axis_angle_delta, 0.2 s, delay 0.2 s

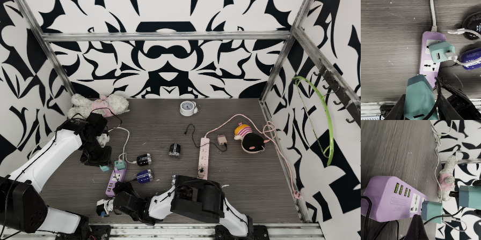R 183 196 61, 69 62 -37, 36 16 92, 0. L 237 246 142, 0 -3 -100, -2 -100 3, 38. Camera -132 -67 891, 63 0 -78, 0 -100 0

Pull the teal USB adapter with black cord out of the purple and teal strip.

right position: -1.1 -1.6 6.1; rotation: 0.81 0.44 0.39 10.5
left position: 2.6 1.5 2.2; rotation: 0.05 -0.99 -0.10 17.7; gripper: 0.0
